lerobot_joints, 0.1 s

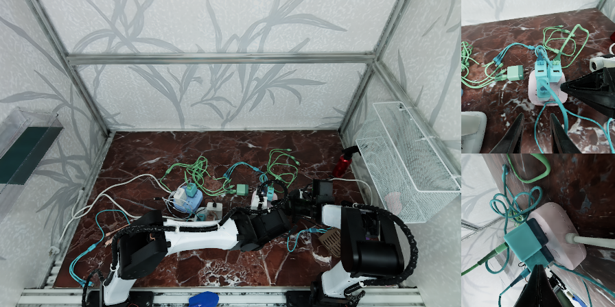R joints -5 90 32 4 -56 66, 312 -195 69, 40 79 -46, -58 -18 -80, 1. L joints -71 119 88 -27 -44 -46, 264 -125 110, 78 -13 -61, -20 -98 -4, 34. Camera -130 -42 889, 64 1 -77, 0 -100 -1
{"right_j1.pos": -5.1, "right_j2.pos": 90.4, "right_j3.pos": 32.0, "right_j4.pos": 3.6, "right_j5.pos": -55.7, "right_j6.pos": 65.8, "right_grip.pos": 1, "left_j1.pos": -71.1, "left_j2.pos": 119.2, "left_j3.pos": 88.3, "left_j4.pos": -27.2, "left_j5.pos": -44.2, "left_j6.pos": -46.3, "left_grip.pos": 36}

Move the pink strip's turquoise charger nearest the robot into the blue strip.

{"right_j1.pos": -5.1, "right_j2.pos": 90.4, "right_j3.pos": 32.0, "right_j4.pos": 3.6, "right_j5.pos": -55.7, "right_j6.pos": 65.8, "right_grip.pos": 2, "left_j1.pos": -71.9, "left_j2.pos": 117.7, "left_j3.pos": 83.0, "left_j4.pos": -9.8, "left_j5.pos": -49.7, "left_j6.pos": -36.6, "left_grip.pos": 36}
